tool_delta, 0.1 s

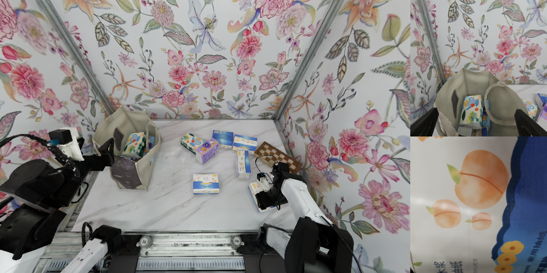R 287 748 215, -1 100 -2, 97 1 25, 77. L -349 386 298, 0 9 100, 100 2 0, 94. Camera 793, 0 77 64, 100 0 0

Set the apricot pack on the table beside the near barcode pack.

R488484457508493498493 L500500500500500500501
